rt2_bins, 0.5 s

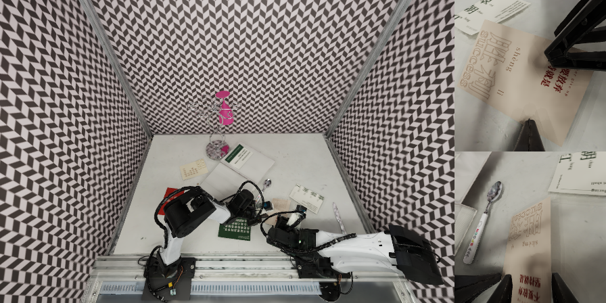R 176 -173 57, 78 -4 -62, -30 -89 -33, 36. L 205 -103 13, 6 -83 -55, -100 -6 -1, 0. Camera -108 61 881, 63 1 -78, 0 -100 -1

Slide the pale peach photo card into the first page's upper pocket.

0 131 134 135 142 123 127 216 128 128 128 128 128 127 255
